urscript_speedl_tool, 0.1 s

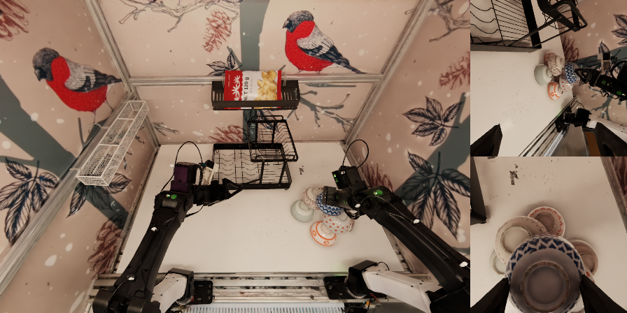R 375 683 388, 14 84 53, 97 -1 -23, 67. L -25 602 366, 81 48 35, 56 -80 -21, 91. Camera 855, -1 75 66, 100 2 0

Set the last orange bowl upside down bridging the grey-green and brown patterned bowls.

speedl(in_tool([0.048, 0.019, -0.094, 0.00, 0.00, 0.00]), a=5) # right
rq_move(60) # right
speedl(in_tool([0.000, 0.000, 0.000, 0.00, 0.00, 0.00]), a=5) # left
rq_move(0) # left
